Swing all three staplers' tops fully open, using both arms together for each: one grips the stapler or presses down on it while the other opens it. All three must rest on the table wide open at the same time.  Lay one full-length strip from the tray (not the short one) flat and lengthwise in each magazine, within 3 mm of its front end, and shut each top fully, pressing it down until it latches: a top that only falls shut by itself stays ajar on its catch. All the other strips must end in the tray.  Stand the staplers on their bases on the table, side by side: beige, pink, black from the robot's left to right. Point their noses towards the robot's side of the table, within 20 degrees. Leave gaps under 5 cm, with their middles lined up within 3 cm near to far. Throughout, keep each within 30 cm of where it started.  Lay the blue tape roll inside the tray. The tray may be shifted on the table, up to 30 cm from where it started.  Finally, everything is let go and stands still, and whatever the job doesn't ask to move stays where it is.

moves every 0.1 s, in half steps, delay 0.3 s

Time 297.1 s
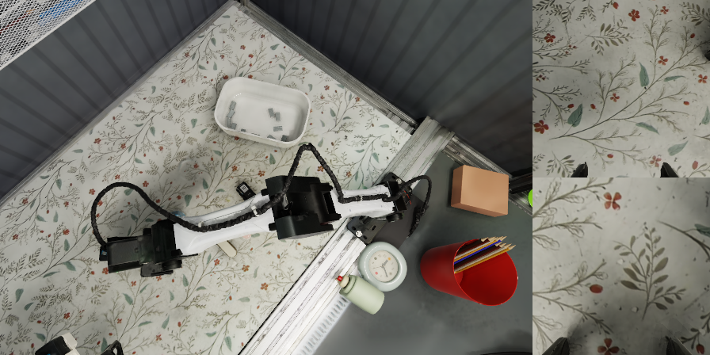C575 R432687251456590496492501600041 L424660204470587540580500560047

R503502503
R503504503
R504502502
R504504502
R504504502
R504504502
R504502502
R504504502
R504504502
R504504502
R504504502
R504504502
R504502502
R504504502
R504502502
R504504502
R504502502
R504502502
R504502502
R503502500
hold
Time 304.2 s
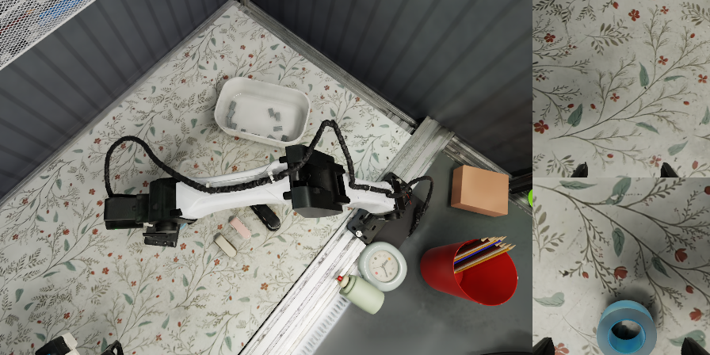C575 R441677270468595502511501599075 L424660204470587540580500560047

R525570507498500483500
R524564505498500483500
R525564507498500483465
R525564507498500480465
R525558507498500483480
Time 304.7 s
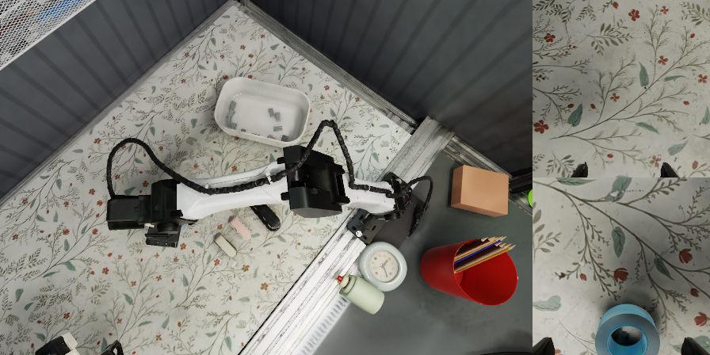C575 R441679270468595502511501599075 L424660204470587540580500560047

R518538505499500487500
R517526504499500490500
R517528504499500490500
R517526504499500490500
R517526504499500490500
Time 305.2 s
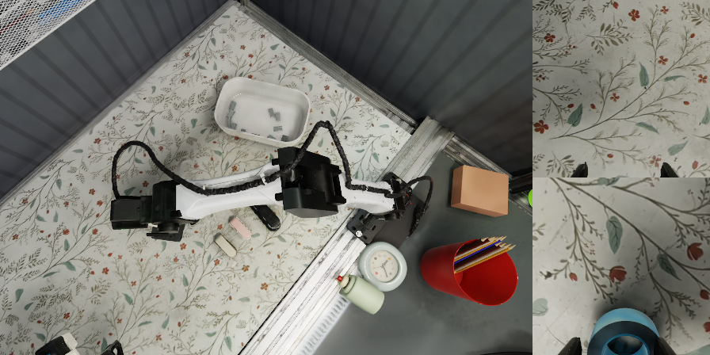C575 R442683271471596502511502599041 L424660204470587540580500560047

R517526504499500490500
R517526504499500490500
R517526504501500489500
R517526504501500489500
R517526504499500490500
R517526504500500492500
R517526504501500489500
R517526504501500489500
R518510505501500489500
R521494505499500490500
R521484505500500492500
R518474505500500492500
R517474504502500493537
R514474504502500493537
R503476500501500499521
R497474500
R494478500
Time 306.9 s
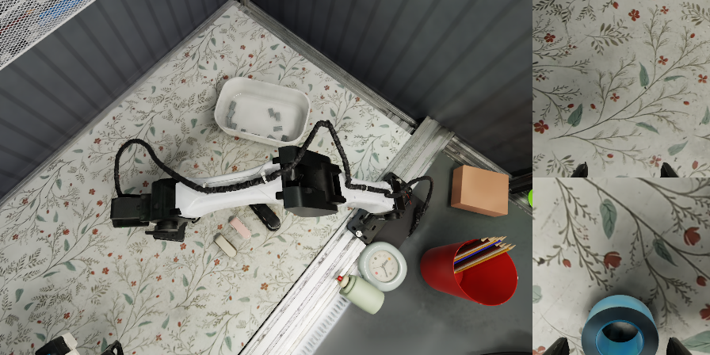C575 R446683271476597501512501599076 L424660204470587540580500560047

R494480500
R494482500
R499490499
R500504500
R499512499
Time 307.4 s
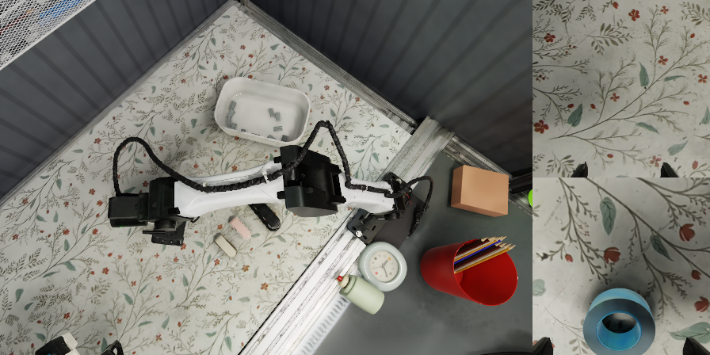C575 R445681271476597501512501599077 L424660204470587540580500560047

R497516500
R497522500
R499528499
R501534499
R501534499
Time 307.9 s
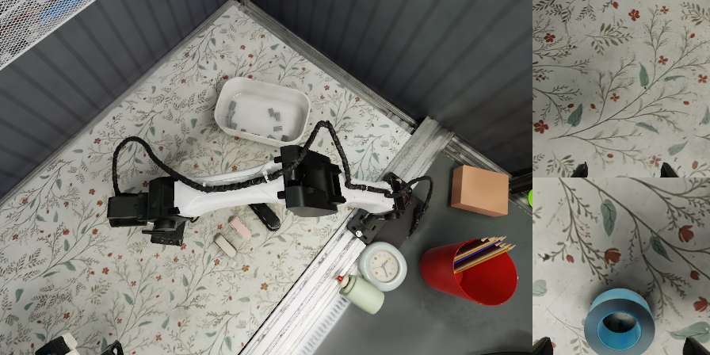C575 R445681271476597501512501599077 L424660204470587540580500560047

R500532500
R499530499
R500526500
R501524499
R503522500
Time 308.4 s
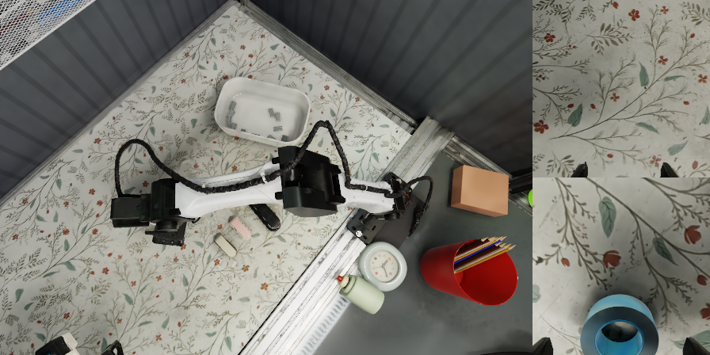C575 R445684271476597501512501599077 L424660204470587540580500560047

R503520500
R504520499
R504520499
R503516500
R500508500
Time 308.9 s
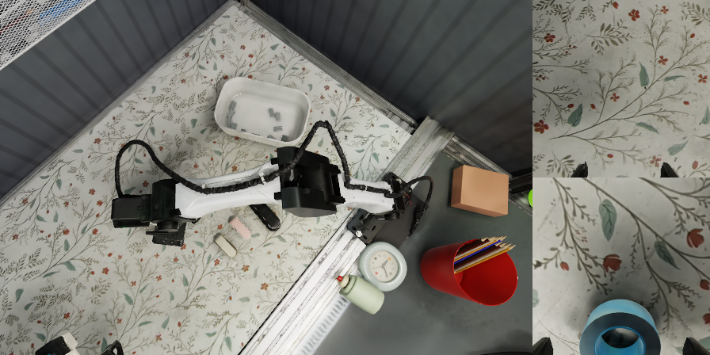C575 R445684271475597501512502599077 L424660204470587540580500560047

hold
hold
hold
hold
R500500500500500500463
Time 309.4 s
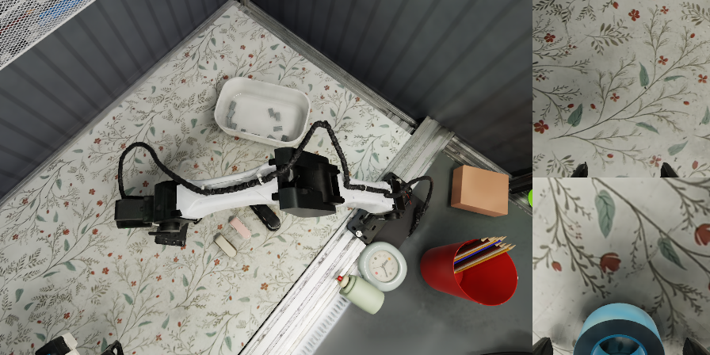C575 R445687271476597501512501599077 L424660204470587540580500560047

R500498500500500500463
R500498500500500500479
R501498499500500500494
R500498500500500500494
R500498500500500500494
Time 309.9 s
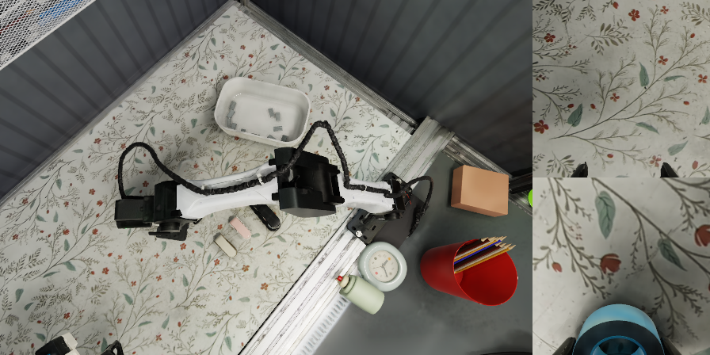C575 R445687271476597501512501599047 L424660204470587540580500560047

R500500500500500500504
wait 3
R503480500
R504460499
R507426499
R510392499
R509368498
R514358498
R518372500
R520388501
